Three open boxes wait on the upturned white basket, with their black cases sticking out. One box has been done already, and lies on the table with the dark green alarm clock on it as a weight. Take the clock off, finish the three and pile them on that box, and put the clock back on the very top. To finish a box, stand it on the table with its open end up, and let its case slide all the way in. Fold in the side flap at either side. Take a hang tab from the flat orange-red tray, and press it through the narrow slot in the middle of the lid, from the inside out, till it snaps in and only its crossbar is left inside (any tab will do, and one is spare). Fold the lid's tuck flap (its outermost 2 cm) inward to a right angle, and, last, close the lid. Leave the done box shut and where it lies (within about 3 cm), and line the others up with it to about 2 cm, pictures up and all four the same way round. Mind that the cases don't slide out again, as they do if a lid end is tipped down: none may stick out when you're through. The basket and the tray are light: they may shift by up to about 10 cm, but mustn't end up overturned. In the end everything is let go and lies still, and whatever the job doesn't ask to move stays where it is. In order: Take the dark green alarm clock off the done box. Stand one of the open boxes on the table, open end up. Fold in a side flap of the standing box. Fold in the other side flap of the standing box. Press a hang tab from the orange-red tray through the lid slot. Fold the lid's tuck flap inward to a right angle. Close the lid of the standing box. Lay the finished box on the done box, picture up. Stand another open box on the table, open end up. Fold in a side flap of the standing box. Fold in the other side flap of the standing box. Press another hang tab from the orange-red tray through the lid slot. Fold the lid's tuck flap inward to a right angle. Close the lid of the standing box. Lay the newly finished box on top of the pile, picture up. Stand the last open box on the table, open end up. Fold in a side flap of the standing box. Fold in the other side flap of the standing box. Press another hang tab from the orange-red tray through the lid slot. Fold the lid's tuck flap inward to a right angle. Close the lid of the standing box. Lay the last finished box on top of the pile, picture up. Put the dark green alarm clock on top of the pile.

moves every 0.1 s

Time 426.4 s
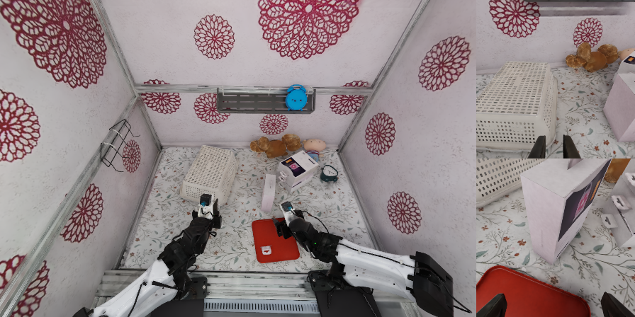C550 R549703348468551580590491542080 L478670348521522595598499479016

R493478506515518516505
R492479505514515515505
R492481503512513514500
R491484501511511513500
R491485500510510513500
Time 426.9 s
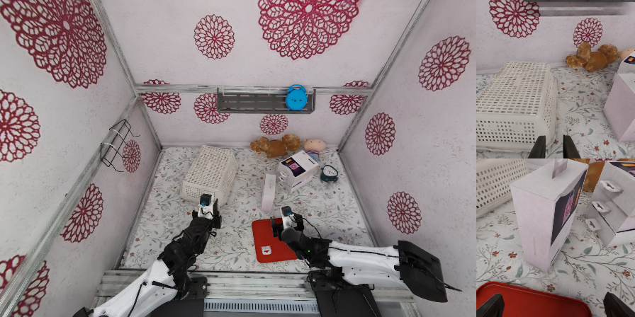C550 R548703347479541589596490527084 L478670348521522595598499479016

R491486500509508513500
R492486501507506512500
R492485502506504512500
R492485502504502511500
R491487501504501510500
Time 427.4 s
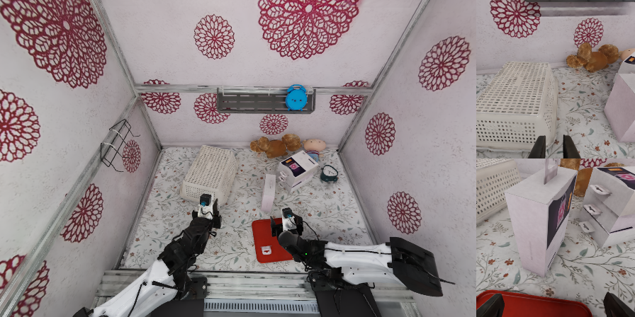C550 R548703347483536592597492521084 L478670348520522596598499480016

R491488501503500509500
R490488501503500509500
R491490500503500508500
R493492500502500506500
R495493501501500504500
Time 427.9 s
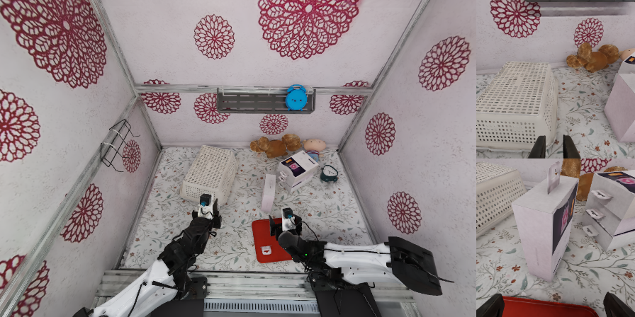C550 R546701347481533593598497521084 L478670348520522596598499480016

R497496501
R498497501
R498497501
R499498501
R499497501
R499498501
hold
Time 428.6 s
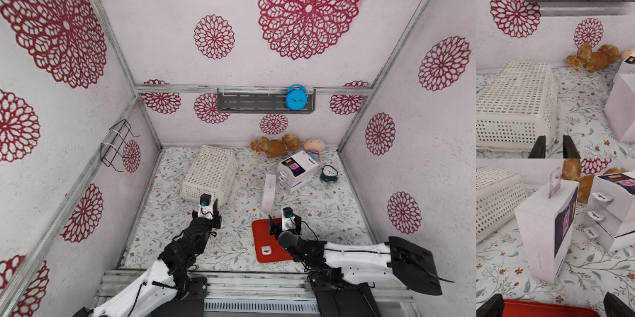C550 R546700347481532593598499521084 L478670348520522596598499479016

hold
hold
hold
R495504503502504500500
R490507507504509500500
R486509511507514501500
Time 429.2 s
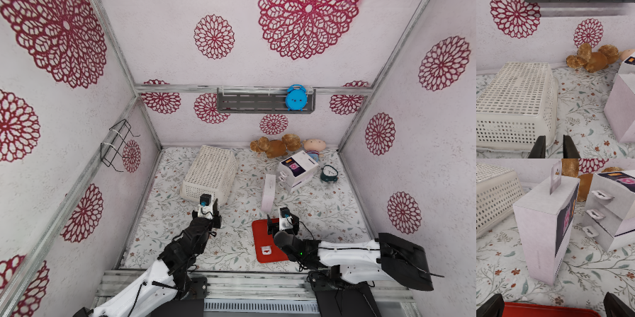C550 R544703349486532594599495516084 L478670348520521596598499479016

R484505512509517504500
R484501514512519506500
R485500515513521507500
R488502518513521506500
R490503521512521504500
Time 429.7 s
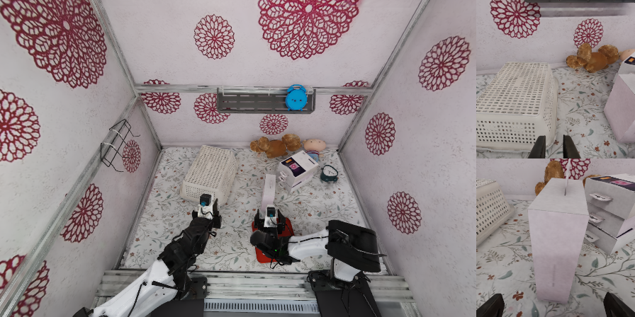C550 R534706355506521598600496495084 L478669348520521596598499479016

R499501524509516502500
R507500525506510501500
R514500517504506499500
R511500516503503498500
R508503514501501497500
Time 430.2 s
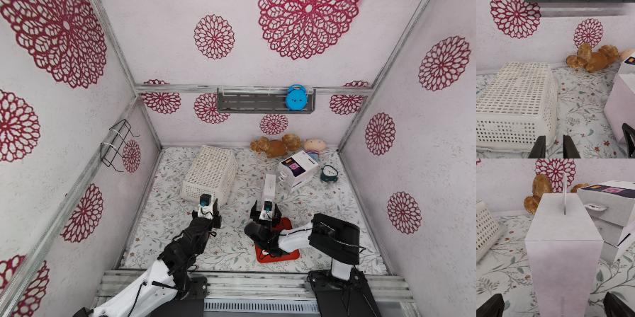C550 R534705363516514598599502484084 L478669348520521596598499479016

R508506514500501496500
R508507511499500496500
R504508508498498496496
R502509507498497496500
R503510508498498496500
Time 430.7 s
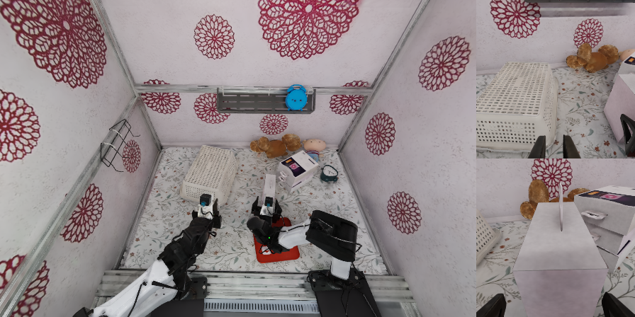C550 R535704368518513598598502482081 L478669348520521596598499479016

R504511508498498496500
R504510508497498496500
R503509508498498497500
R502509505498498497494
R501509503498497497494
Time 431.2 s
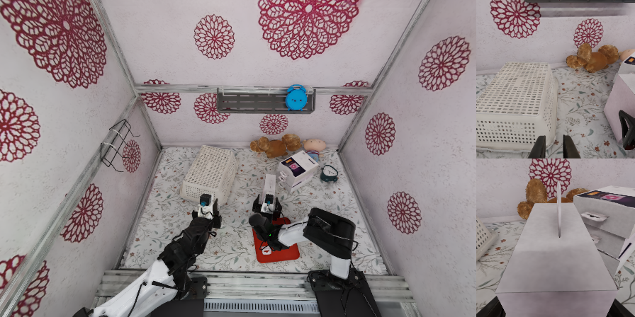C550 R536705371518513597598501481077 L478669348520521596598499479016

R500508501498497497488
R501508501498498497488
R502509500498498497488
R502509500498498497488
R502508500498498497488
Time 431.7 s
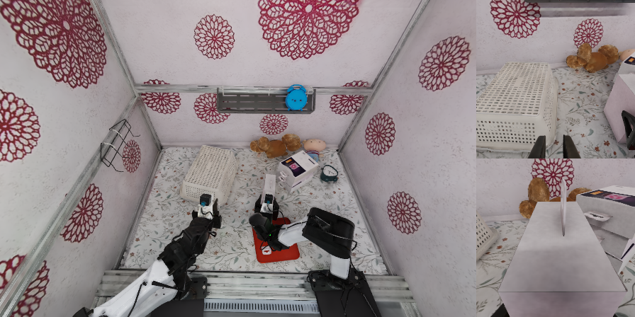C550 R536705371517513598598500483055 L478669348520521596598499479016

R502506499498499498488
R500504499499499499488
R499502499499499500488
R499502499499499500494
R499502499499499500494
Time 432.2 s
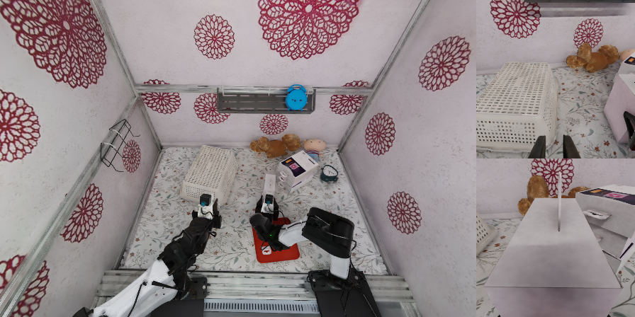C550 R537706371517514598598499483049 L478669348520521596598499479016

R499502499499499499494
R499502499499499499504
R500502499
hold
R500502499
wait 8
R501478499
R501455498
R503433496
R505415495504503504500
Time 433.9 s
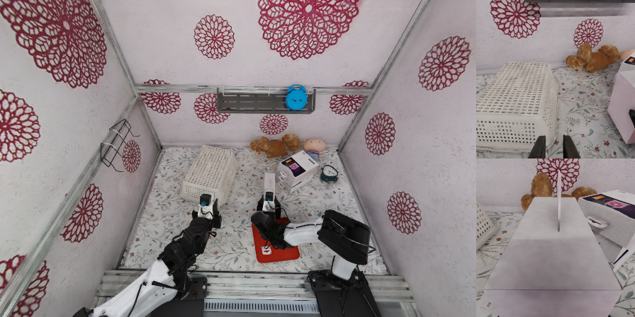C550 R538699369514519597599492488050 L478669348520521596598499479016

R503429499506505506500
R504427498507506506500
R506427495506506505500
R508418494506503501500
R506426496508503504500
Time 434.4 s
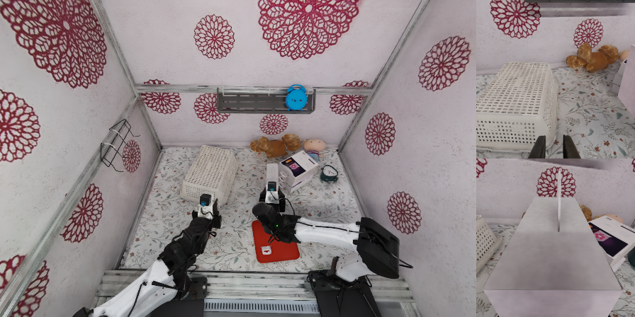C550 R538679368513520597599489489049 L478669348520521596598499479016

R508427496508501500500
R507442498506498492500
R507446500506494487500
R507446502508493486500
R507449502509492486500
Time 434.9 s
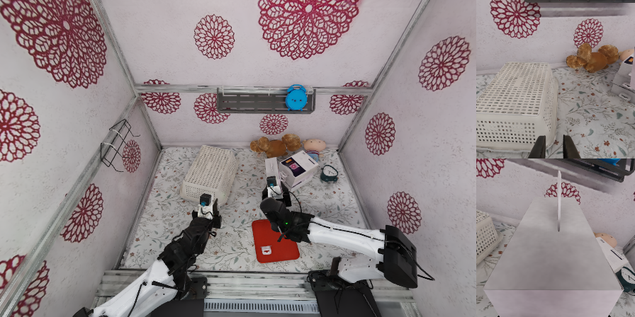C550 R539668366505521598595469501049 L478669348520521596598499479016

R508455504510492485500
R508460505510492485500
R507460506511491486500
R506458506512491487500
R506456505513491488500
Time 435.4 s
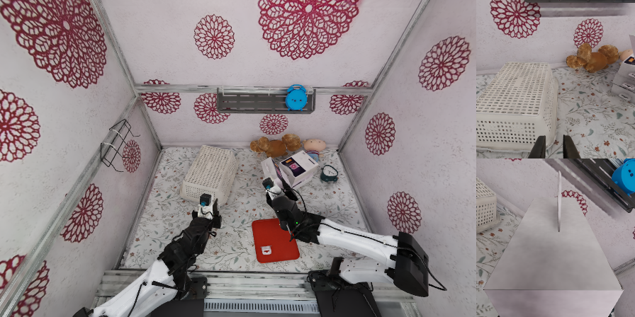C550 R542668367495523597579441517049 L478669348520521596598499479016

R505455505514491488500
R506455506515490488500
R507455507516490488500
R508455508517490489500
R508453508518490489500
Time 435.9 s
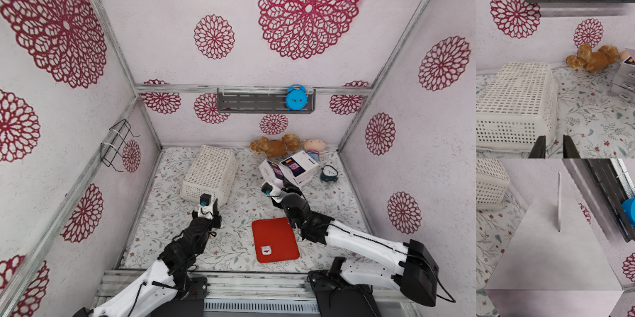C550 R544668368485524596554421529049 L478669348520521596598499479016

R509452509520489489500
R510451510521489489500
R513450512522489489500
R514448514523488489500
R519447517524488491500
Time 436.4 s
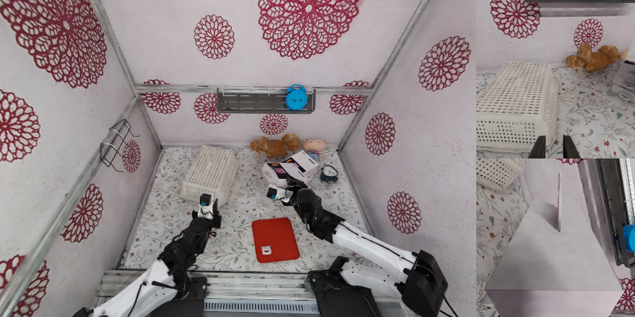C550 R551670372475526593526409532049 L478669348520521596598499479016

R522447519524488492500
R523447520524490495500
R521446520524491497500
R520445520524492499500
R520444520524492500500
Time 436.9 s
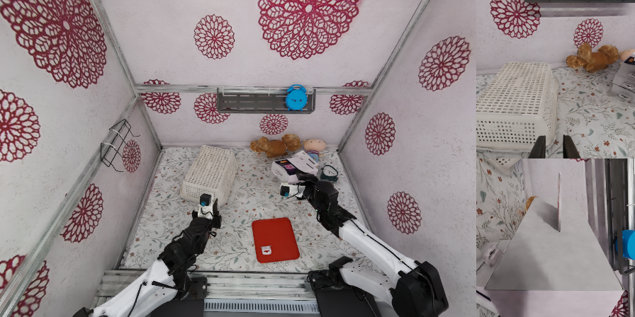C550 R563671379469527591511406531049 L478669348520521596598499479016

R520446522524493500500
R521448523524494499500
R521447523525494498500
R522445524526494497500
R520442523526494497500
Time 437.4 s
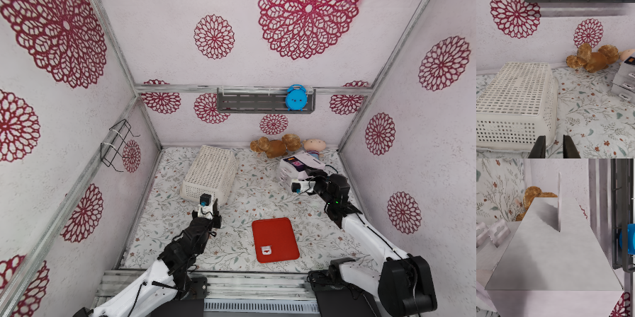C550 R574674386465527590506405531049 L478669348520521596598499479016

R517440521527494497500
R513436520527495497500
R507432516528496497500
R507431516528497497500
R508433515527498497500
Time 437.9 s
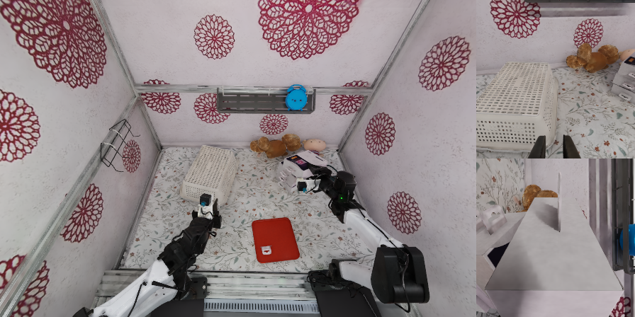C550 R579675390459525588503404529049 L478669348520521596598499479016

R510436516526500497500
R511438516525501496500
R510438515525500496500
R511438516525501496500
R511439516525501496500
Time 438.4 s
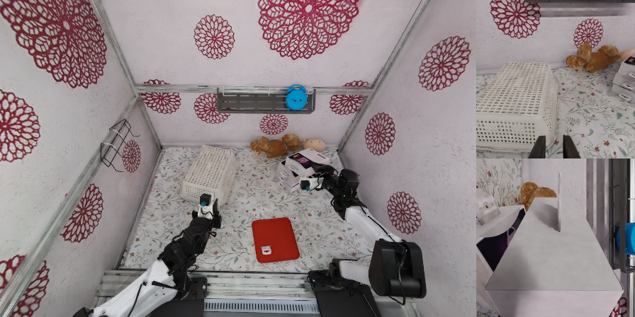C550 R582674392458524588501404527049 L478669348520521596598499479016

R508440514524501497500
R506440512523501497500
R505440511523501497500
R505440511523502497500
R506441511523502497500
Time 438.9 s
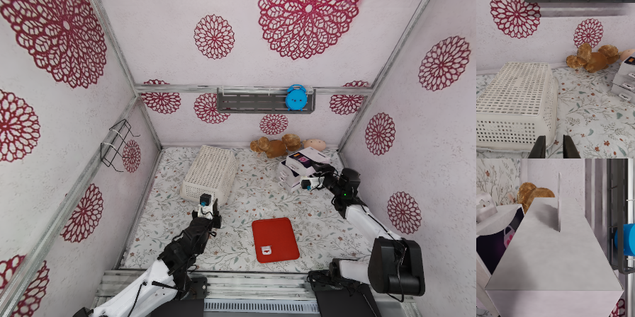C550 R582673392457523587500403525049 L478669348520521596598499479016

R506442511523503497500
R505446509521503497500
R504457506518502498500
R504471503513502499500
R503480501510502499500
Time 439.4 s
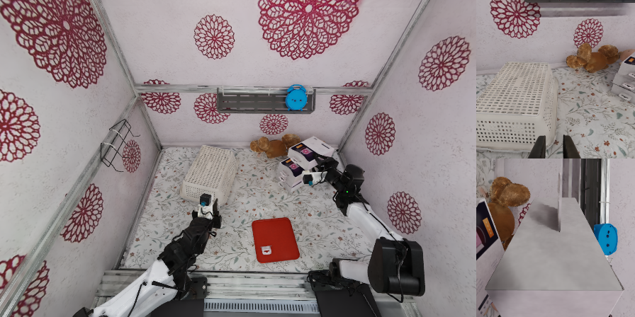C550 R583662395458511590498401511049 L478669348520521596598499479016

R502485501507502500500
R501490500505501500500
R501494499
R500497499
hold
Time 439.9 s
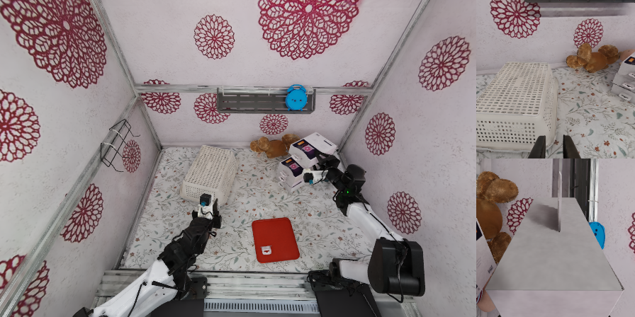C550 R583659395459506591498400505049 L478670348520521596598499479016

hold
R500502499
R500503499
R500503500
R500503500
R500504500
R500503500
R500503500
R501517501
R502530502
R502542503
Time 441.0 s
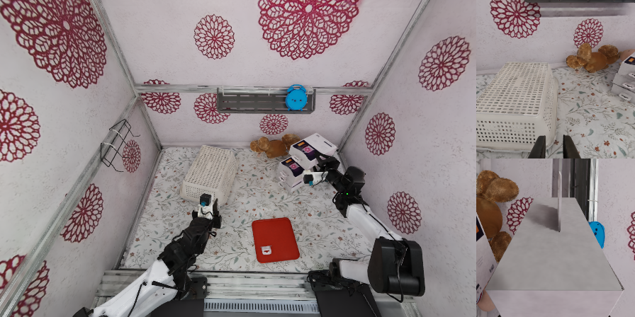C550 R584662395459505591498400505049 L478670348520521596598499479016

R501549505
R500546504
R500539502
R500526501504500500500
R499516500505500500500
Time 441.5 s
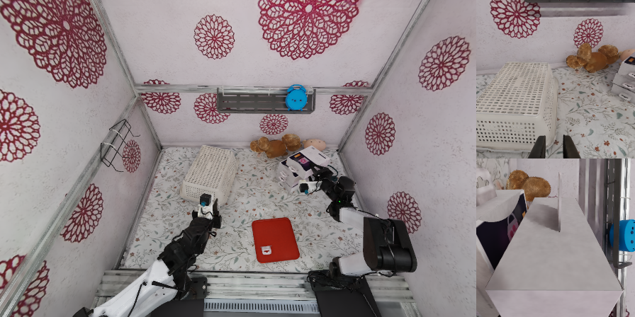C550 R584681396459510591499401510049 L478670348520521596598499479016

R499510500505500500500
R499510500504499500500
R499515500
R499519500
R499516499
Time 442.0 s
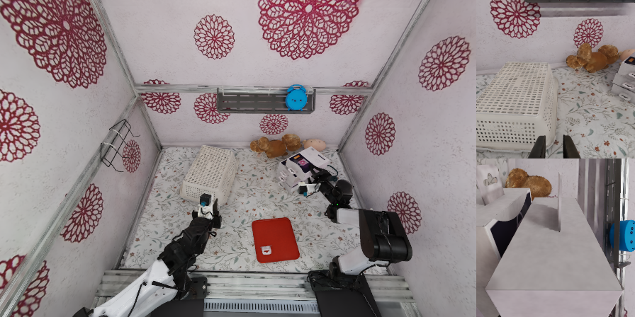C550 R584685396459506591498400506049 L478670348520521596598499479016

R499511499
R499506498500500500519
R499505499500500500519
R499508498498500500513
R499511498497499500500
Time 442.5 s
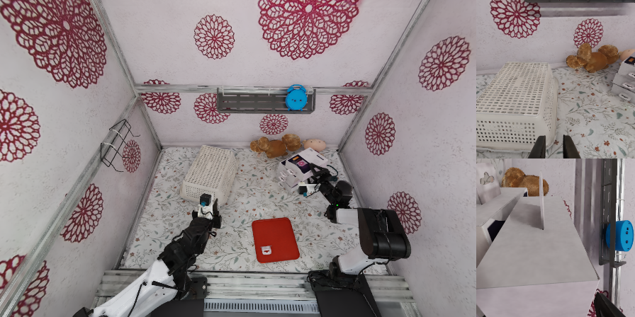C550 R584684396459504591498400503067 L478670348520521596598499479016

R499512498496499500500
R499511499497500500500
R503509494
R507507488
R509503485
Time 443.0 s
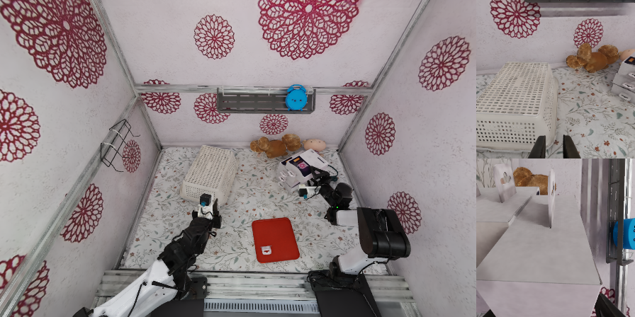C550 R586687394460506592498400506067 L478670348520521596598499479016

R508498485
R504495486
R501497490
R501500491499497500500
R501501491498497500500
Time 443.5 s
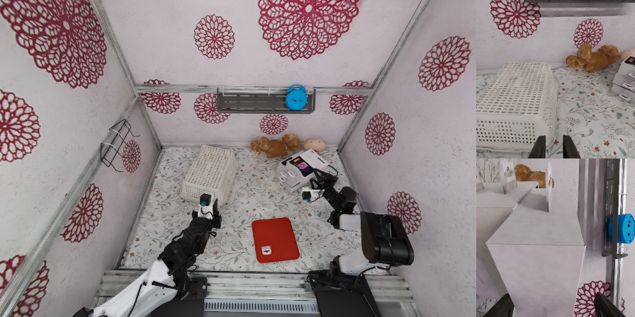C550 R589686390461505592499400505067 L478670348520521596598499479016

R502501490
R502501489
R501502491
R500502493
R498504495
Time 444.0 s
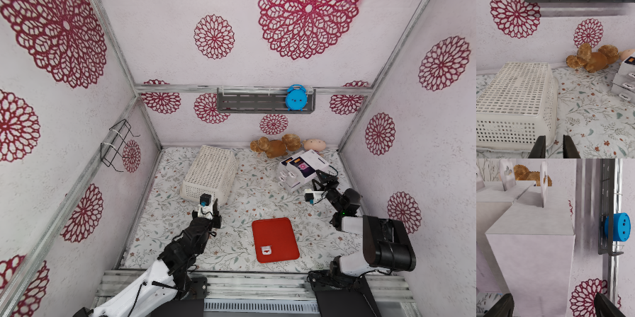C550 R590685388460504592499400504067 L478670348520521596598499479016

R498505496497499500500
R498504497
R498504497
R498504498
R498505498
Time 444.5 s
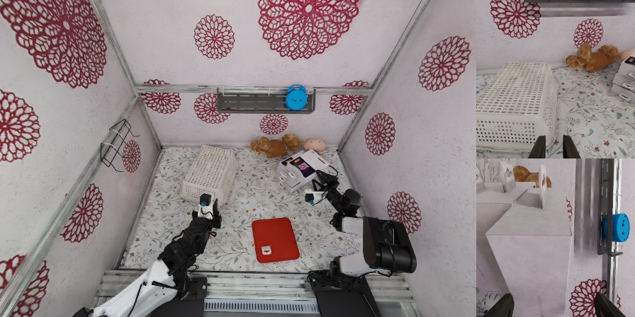C550 R590685387460504592499400504067 L478670348520521596598499479016

R499506499
R499506499
R499503499
hold
hold
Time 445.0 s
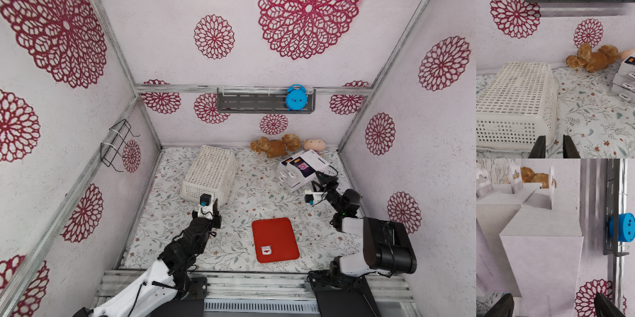C550 R590687387460507591499400507067 L478670348520521596598499479016

hold
hold
R505492502
R510486504
R514481506
R517476509
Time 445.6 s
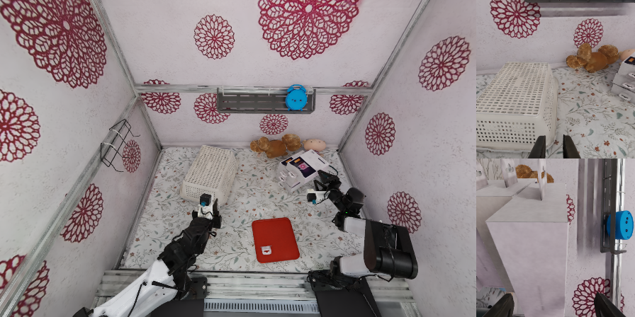C550 R593683387460506591499400506067 L478670348520521596598499479016

R508483513
R499491515
R492498518
R490501520
R490501522
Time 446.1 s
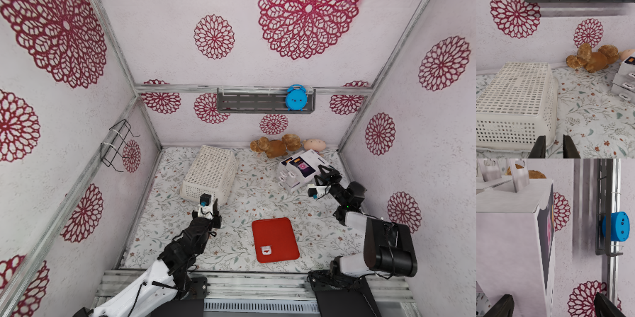C550 R592680392458506590498400506067 L478670348520521596598499479016

R493499523
R495498523
R496498521
R497498518
R499498514
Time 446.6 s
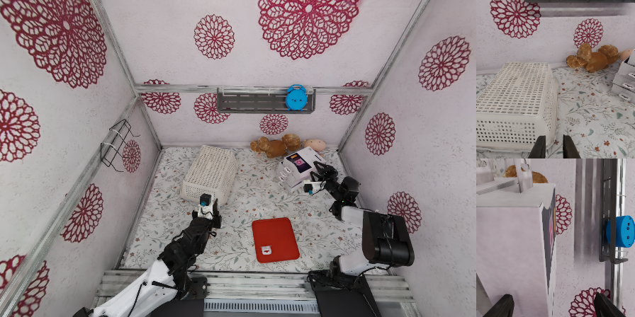C550 R589681397458507590498400507067 L478670348520521596598499479016

R499498514
R499498514
R498497516
R497497516
R498497514
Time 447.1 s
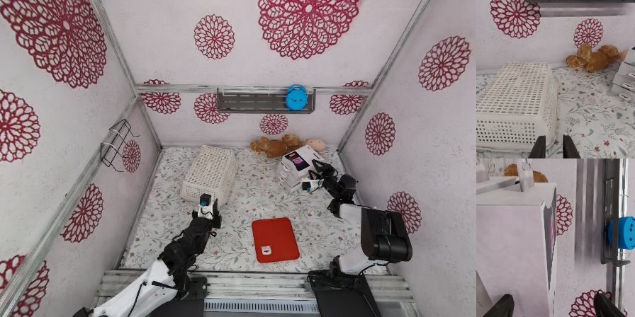C550 R587681400458507590498400507067 L478670348520521596598499479016

R500497511
R501497509
R502498508
R502497508
R501498508
R501498507
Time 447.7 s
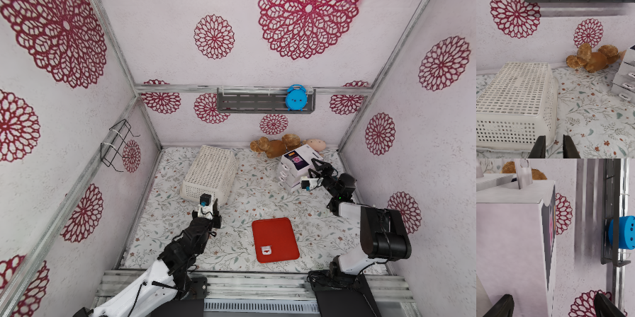C550 R587681401459507591498400507067 L478670348520521596598499479016

R501499504
R501498502
R500498501
hold
hold
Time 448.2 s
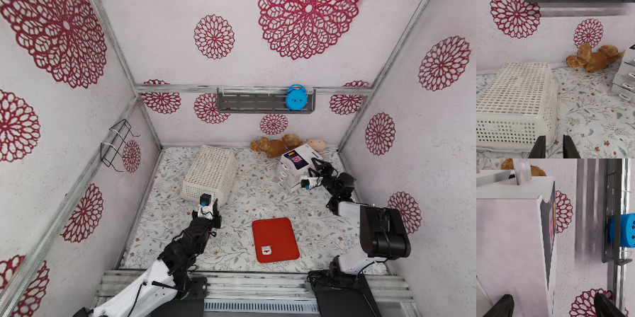C550 R588681402460507591498400507067 L478670348520521596598499479016

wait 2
R508496487
R516494475
R515494474
R519499476494501504500
R520507481487501509500
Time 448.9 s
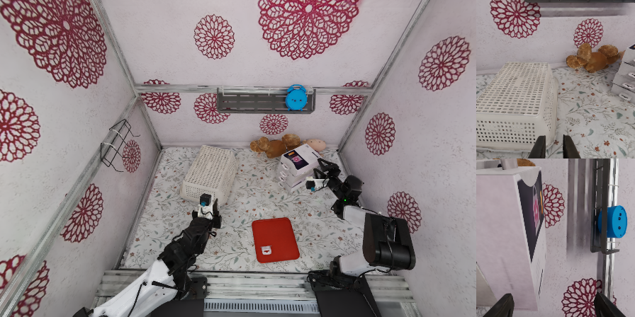C550 R593676397462504593500400505067 L478670348520521596598499479016

R521517486480503514500
R522520491477505517500
R517521497476506519505
R518518500477507519505
R520517500477509520505
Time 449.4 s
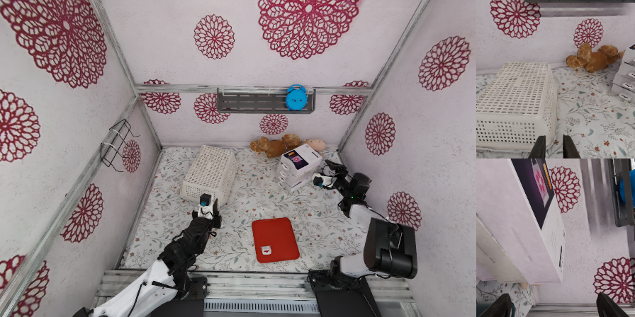C550 R601680397468519593520405526072 L478670348520521596598499479016

R521518499477511520500
R521520500477512520500
R522522500477513520500
R522523501477514520500
R522526502477515520500
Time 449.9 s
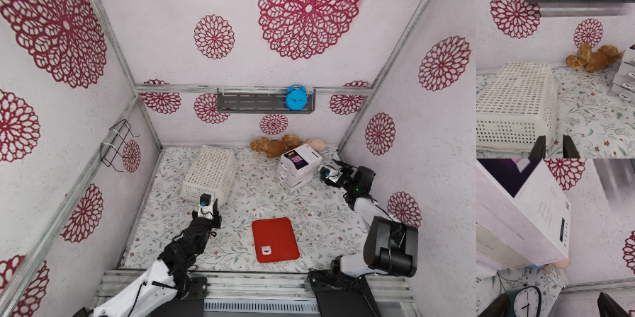C550 R609683400476532591544420540074 L478670348520521596598499479016

R521527503478515521506
R521527503479516521506
R521527504479517520505
R520526505480518520500
R520525506481518520500
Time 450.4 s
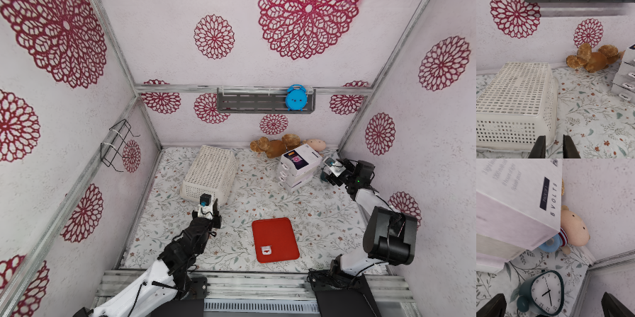C550 R616689405484547587568441544080 L478670348520521596598499479016

R519526507481519520500
R518528508481519519500
R518528509482519519500
R516529509482520519506
R515529510482520519506
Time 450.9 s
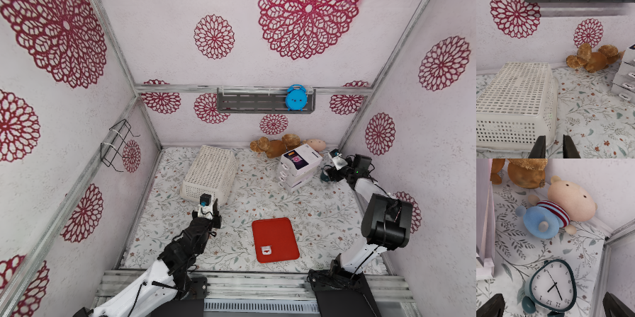C550 R623697412492559580588466534084 L478670348520521596598499479016

R514529511483521518505
R513529511484521518500
R508523504487515513500
R505522502488514513500
R505520502489513512500
